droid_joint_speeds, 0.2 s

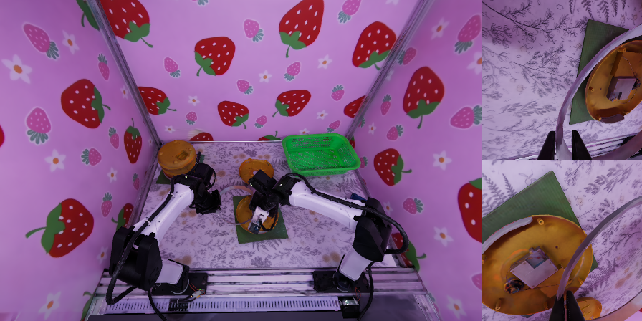R joints 52 100 80 -52 -7 -106, 236 12 123, 11 33 -94, 36 87 35, 3. L joints -18 81 62 -60 16 -34, 248 173 124, 9 -33 -94, 22 -91 34, 15. Camera -118 77 874, 64 -1 -77, -1 -100 0

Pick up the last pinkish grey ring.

[0.00, 0.00, 0.00, 0.00, 0.00, 0.00, 1.00, 0.03, 0.04, 0.29, -0.24, -0.04, -0.01, 0.70]
